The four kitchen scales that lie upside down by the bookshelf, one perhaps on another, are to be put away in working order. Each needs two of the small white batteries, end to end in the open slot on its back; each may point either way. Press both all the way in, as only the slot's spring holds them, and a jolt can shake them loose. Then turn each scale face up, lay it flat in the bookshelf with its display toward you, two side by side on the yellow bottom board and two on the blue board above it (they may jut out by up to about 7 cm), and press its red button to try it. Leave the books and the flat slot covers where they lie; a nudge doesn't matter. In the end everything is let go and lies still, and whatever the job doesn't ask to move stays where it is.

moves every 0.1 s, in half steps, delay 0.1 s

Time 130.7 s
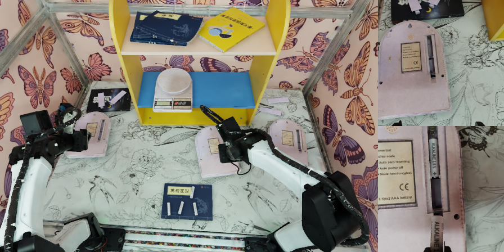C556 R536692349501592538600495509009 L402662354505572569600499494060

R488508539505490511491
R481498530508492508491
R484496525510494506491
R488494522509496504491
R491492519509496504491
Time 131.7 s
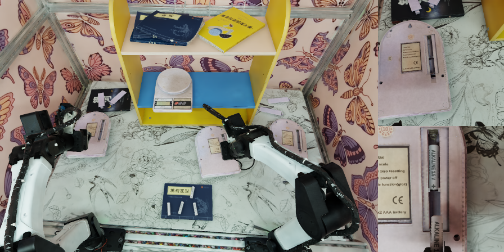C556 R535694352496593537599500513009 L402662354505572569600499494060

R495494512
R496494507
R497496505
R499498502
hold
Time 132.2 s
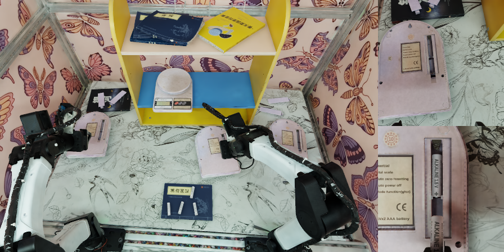C556 R534694353495592539599500514009 L402662354505572569600499494060

hold
R499500502
R499502502
R499508504502500501491
R499512504
R498518501
R503528495
R504532491
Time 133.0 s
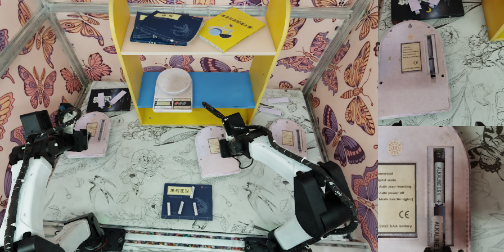C556 R534695355494591541599501514009 L402662354505572569600499494060

R502528491495498497491
R500520494
R499514496
R499510502
R498508507
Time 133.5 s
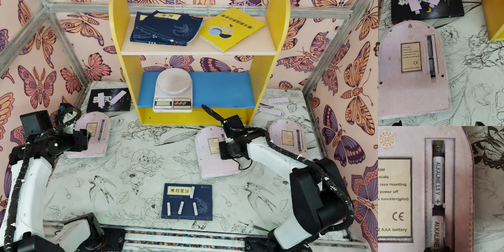C556 R534698355494592540599500514009 L402662354505572569600499494060

R497506511
R496498516
R496494516
R497494513
R498494509
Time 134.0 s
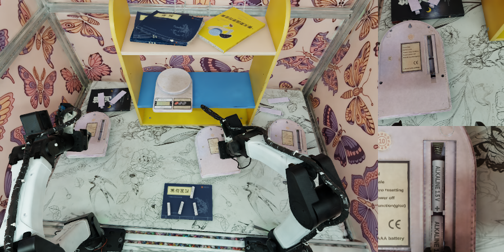C556 R533700356495592539599500514009 L402662354505572569600499494060

R498494507
R499494504
R499494504
R499494504
R499496504
hold
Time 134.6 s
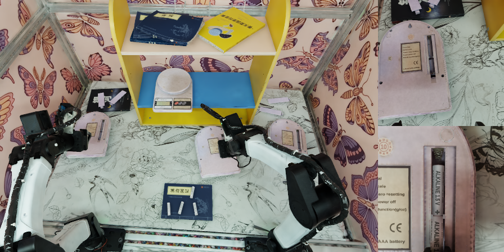C556 R533699357494592539599500514009 L402662354505572569600499494060

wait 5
R499502502
R499502504
R500502506
R499502504
R501502504
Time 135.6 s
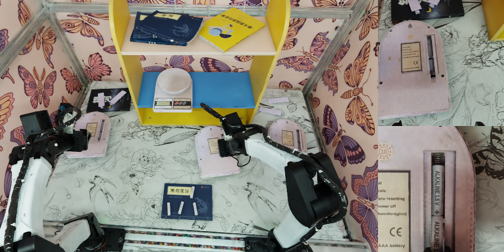C556 R533699358494592539599500514009 L402662354505572569600499494060

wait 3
R501502502500502500514
R501500502502502499514
R498496499502500499512
R495490495504500501500
R495486489506500500500
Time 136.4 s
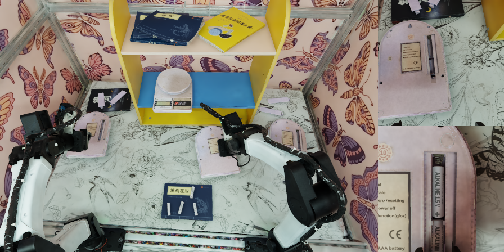C556 R533699358494592539599500515022 L402662354505572569600499494060

R498482484509500502500
R502480477511500501500
R503482468511500501500
R502488470510500499500
R503494474508500500500
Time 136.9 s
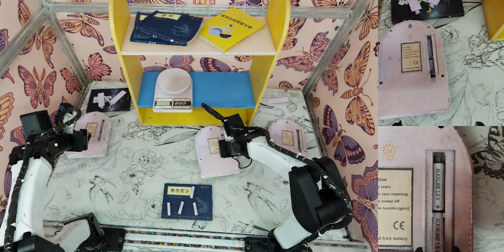C556 R533697356492590543599501515022 L402662354505572569600499494060

R505498482506502498500
R507500488
R506498492
R508500492
R510500491
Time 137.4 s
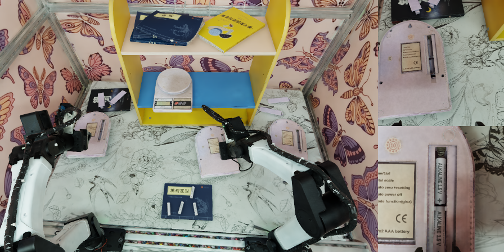C556 R533697355492589544599501516022 L402662354505572569600499494060

R509500489
R507500488
R507500488
R507500488
R507500490
R505496495
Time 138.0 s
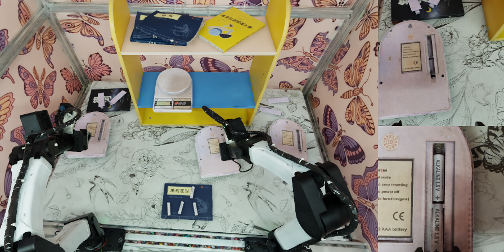C556 R534698354493589545599500515022 L402662354505572569600499494060

hold
hold
hold
hold
hold
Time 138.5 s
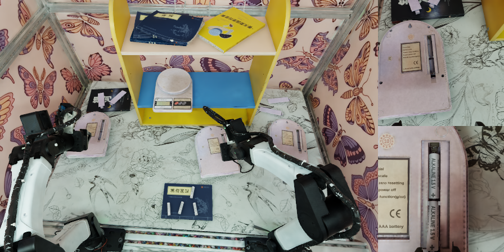C556 R535697354494589545599500514022 L402662354505572569600499494060

hold
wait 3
R498500499500500500484
R496500499500500500484
R496500499500500500493
R496500499
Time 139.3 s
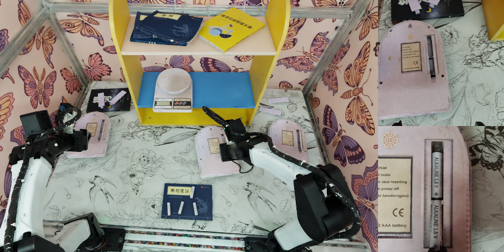C556 R534697354493589545599500515003 L402662354505572569600499494060

hold
hold
R500504500
R502506501
R504510501498500499500
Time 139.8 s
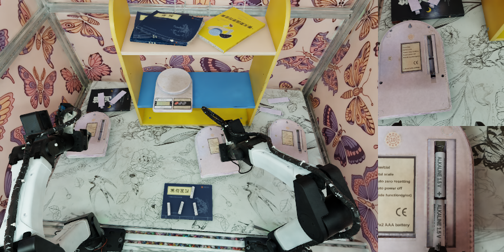C556 R533697354493589545599500515003 L402662354505572569600499494060

R507514502
R509518502497502497500
R511524501
R510528499495502497500
R510530499493502496500
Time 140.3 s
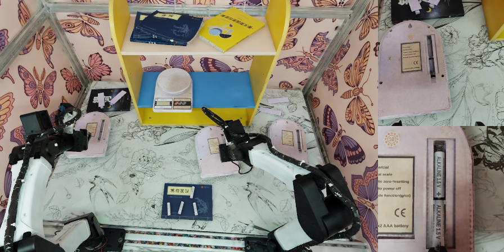C556 R533698354493589546599500514003 L402662354505572569600499494060

R508530500493502496500
R508528500493500496500
R510528499493502496500
R510530499493502496500
R506528500493500496500
R504528501493500498500
R503526503493500498496
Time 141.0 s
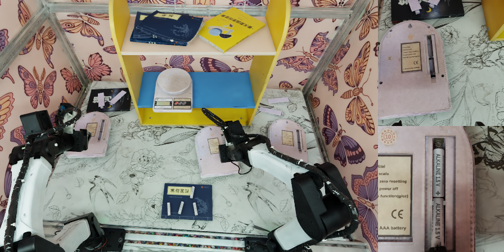C556 R533699354494589546599500514003 L402662354505572569600499494060

R502524508
R499522511496500499500
R498514515
R496510516
R497508518498498501500
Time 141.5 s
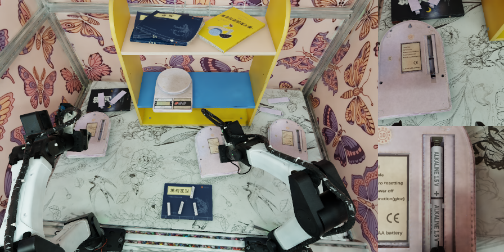C556 R534701355495589545599499514000 L402662354505572569600499494060

R495506518
R494506516
R496506516
R496506514
R496506514
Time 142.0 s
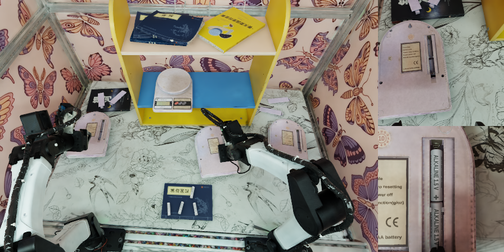C556 R534701355495589545599498514000 L402662354505572569600499494060

R496506514
R496506509
R499506502
R501506498
R501504496
